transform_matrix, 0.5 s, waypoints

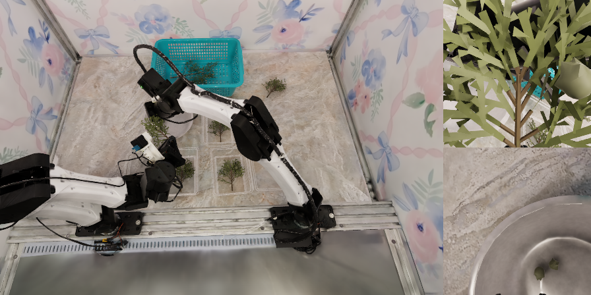R 360 170 93, 33 44 -83, 48 -84 -25, 24. L 222 102 144, 98 -11 -16, 1 -78 62, 7. Camera -169 -39 838, 46 -2 -89, -4 -100 0
right matrix: 0.809 0.483 0.334 0.360 0.320 -0.839 0.440 0.170 0.493 -0.249 -0.834 0.093; gripper: 0.024
left matrix: 0.196 0.012 0.981 0.222 0.615 -0.781 -0.113 0.102 0.764 0.625 -0.160 0.144; gripper: 0.007

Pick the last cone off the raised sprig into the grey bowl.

right matrix: 0.933 0.141 0.332 0.320 -0.058 -0.850 0.523 0.132 0.356 -0.507 -0.785 0.206
left matrix: 0.196 0.012 0.981 0.222 0.613 -0.782 -0.113 0.102 0.765 0.624 -0.161 0.144; gripper: 0.000
